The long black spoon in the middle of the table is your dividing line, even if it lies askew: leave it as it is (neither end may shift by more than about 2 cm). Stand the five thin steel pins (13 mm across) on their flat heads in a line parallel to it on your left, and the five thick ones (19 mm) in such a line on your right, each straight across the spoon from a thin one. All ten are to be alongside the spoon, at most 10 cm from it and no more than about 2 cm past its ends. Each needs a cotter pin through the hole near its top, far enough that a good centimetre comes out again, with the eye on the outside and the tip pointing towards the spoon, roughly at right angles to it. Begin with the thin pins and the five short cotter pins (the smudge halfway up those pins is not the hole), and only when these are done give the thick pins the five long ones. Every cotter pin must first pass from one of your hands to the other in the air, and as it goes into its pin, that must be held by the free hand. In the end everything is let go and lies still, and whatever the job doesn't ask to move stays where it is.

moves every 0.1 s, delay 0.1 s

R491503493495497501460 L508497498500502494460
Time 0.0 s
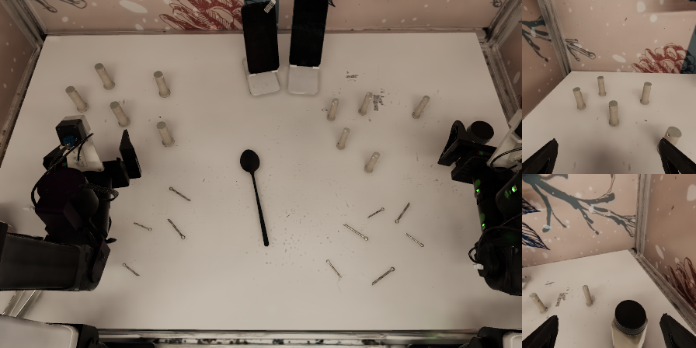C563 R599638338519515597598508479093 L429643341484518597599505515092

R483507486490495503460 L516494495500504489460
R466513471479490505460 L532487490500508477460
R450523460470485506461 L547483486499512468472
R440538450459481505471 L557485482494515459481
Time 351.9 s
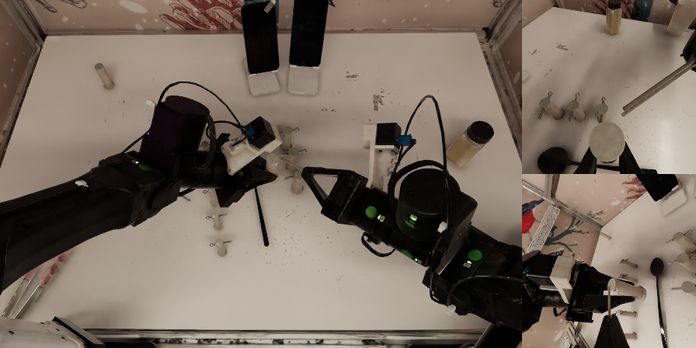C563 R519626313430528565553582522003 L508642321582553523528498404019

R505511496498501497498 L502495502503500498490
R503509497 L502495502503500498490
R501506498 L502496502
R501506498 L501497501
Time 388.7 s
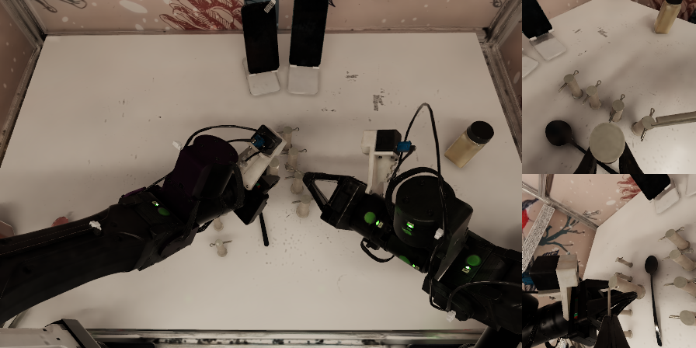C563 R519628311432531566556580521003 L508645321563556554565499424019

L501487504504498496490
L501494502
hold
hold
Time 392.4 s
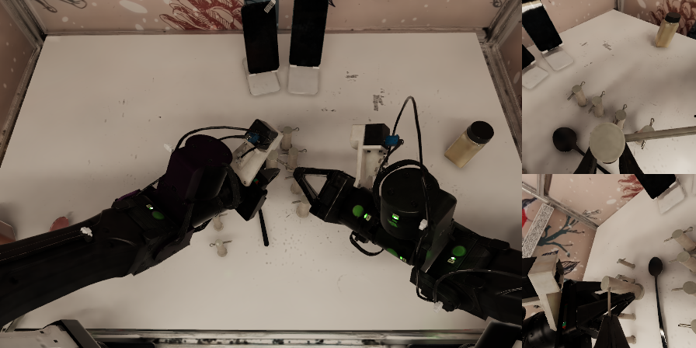C563 R516628314432531566556580520003 L508641322564551558567500426019

hold
hold
R499502501503499503498
R499505501506499506498
R500506501509499510498
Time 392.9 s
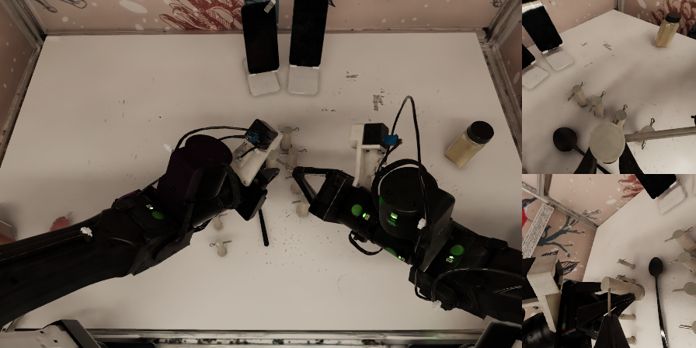C563 R515628314431530566555581521003 L507641323563551558568500426019

R500506499511498512498
R500505499512498513498 L502499499
R500504500512497513498 L503498499
R500502500511497512498 L504496499
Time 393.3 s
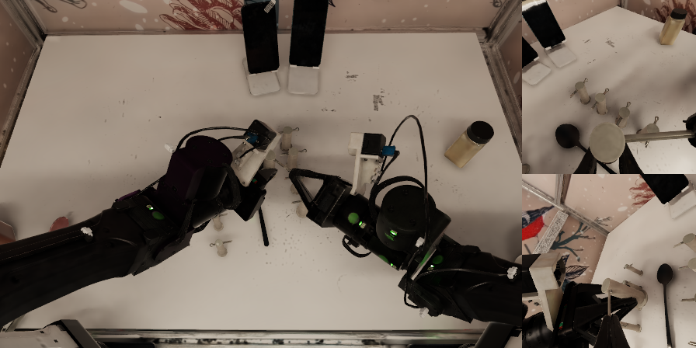C563 R514631315429516568547583529003 L506642323562552559569500427019

R500500500510498511498 L504495499
R498498501508498508498 L504495500
R497497503506499506498 L502495502
R497496503504499504498 L500496503
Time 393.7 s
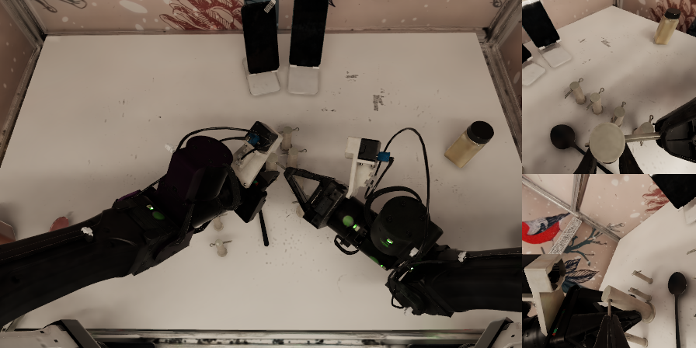C563 R512633316427504568539585537003 L508642322564552556567499425019

R498496502503499503498 L499496503
R497497503 L498497503
R496499503 L498499503
R494499504 L498499502
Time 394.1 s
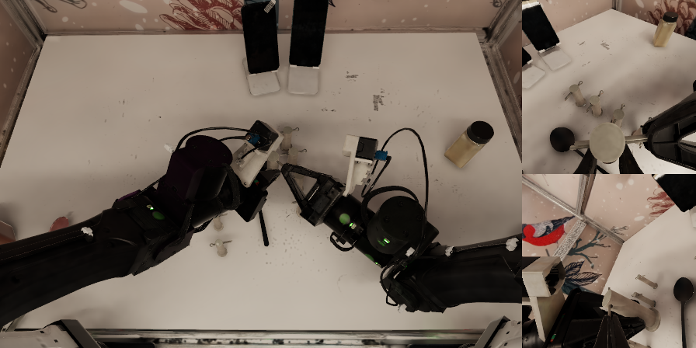C563 R511632318427500568536585539003 L508641322565551557566499425019

R496499503 L498499502
R498500502 L498500501
R499500501
hold
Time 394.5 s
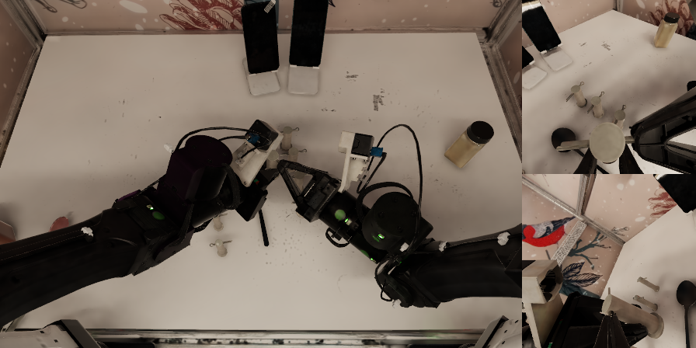C563 R510632319427500568536585539003 L508641322564550558567499426019

hold
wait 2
R500500499500499500523
R499500498500499500523
R500501498500499500516
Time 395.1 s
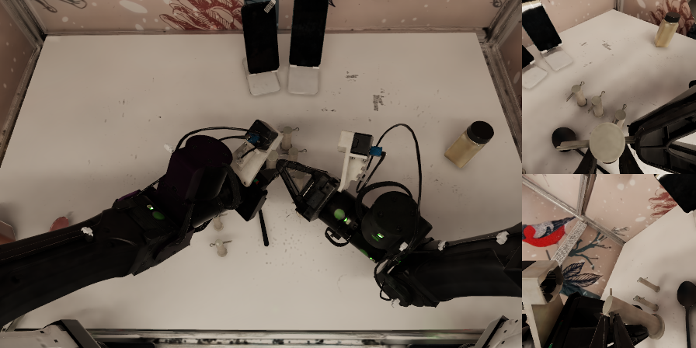C563 R510631319427499568536585540016 L508641322564551558567500426019

R500502499 L501498501
R501503499 L501497501
R501504499 L501497501
R501504500 L501497501
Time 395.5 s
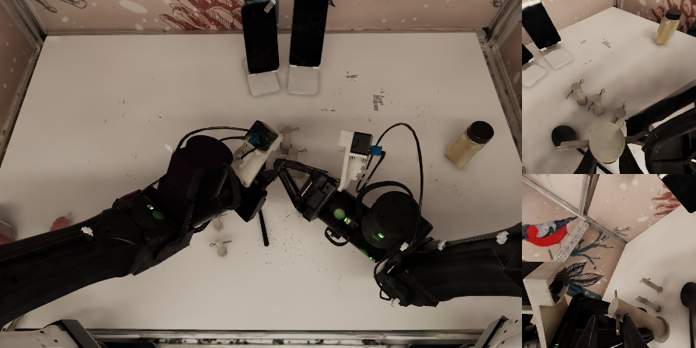C563 R509631319426498567535585540025 L507642322564552557567499426019

R501504500 L501498501
R503504498 L501498501
R505504496 L501498501
R514504490498500498500 L501498501
R522503484
R537495489494506494500 L502499499498499499490
R547491498489511489500 L503500497496497497490
